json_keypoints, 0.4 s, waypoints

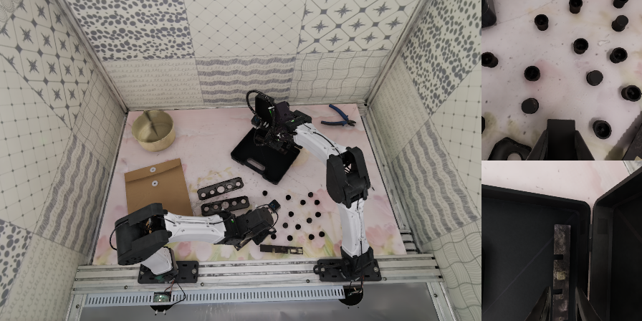R 493 -69 84, 45 24 -86, 80 -53 27, 25. L 146 -25 49, 36 -46 -81, -79 -61 -1, 24. Camera -139 38 977, 51 2 -86, -1 -100 -2
{"right": {"points": [439.0, -97.6, 187.8, 474.9, -57.4, 78.3, 510.6, -81.1, 90.3]}, "left": {"points": [102.3, 30.5, 145.9, 128.4, -38.5, 48.8, 163.4, -11.5, 49.0]}}

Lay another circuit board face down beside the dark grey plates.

{"right": {"points": [451.6, -104.9, 156.8, 490.4, -63.8, 49.2, 521.8, -84.5, 59.7]}, "left": {"points": [102.4, 30.3, 124.4, 133.0, -37.0, 28.5, 159.4, -16.5, 28.3]}}
